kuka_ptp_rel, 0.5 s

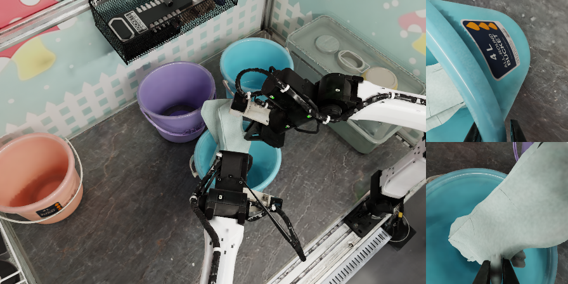R joints 36 85 84 -52 -3 -2, 312 -71 239, 47 39 -79, 63 -77 -1, 9. L joints -48 83 72 -51 0 92, 243 45 172, 33 -36 -87, -58 66 -49, 19. Camera 7 286 962, 41 -32 -86, -62 -79 0

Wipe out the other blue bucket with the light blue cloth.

R: PTP_REL {A1 2.01, A2 8.91, A3 4.39, A4 -8.83, A5 4.51, A6 5.13}
R: GRIP(0.0)
L: PTP_REL {A1 0.00, A2 -0.10, A3 -0.02, A4 -0.07, A5 0.00, A6 0.01}
L: GRIP(5.5)
